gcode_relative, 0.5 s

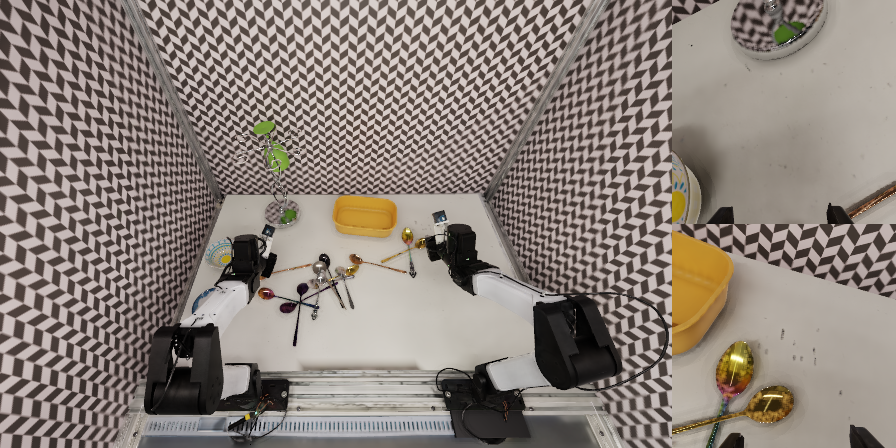R 419 -242 146, 87 2 -49, 15 -96 24, 50. L 372 308 122, 78 4 -62, -21 -92 -32, 43. Camera -120 73 871, 63 0 -78, 0 -100 -1

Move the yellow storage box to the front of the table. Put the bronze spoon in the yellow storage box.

T1 G91 G1 X39.8 Y84.9 Z9.0 A2.8 B15.8 C39.3 S49.6
T2 G91 G1 X5.9 Y-11.2 Z24.3 A4.7 B35.3 C-28.2 S42.3
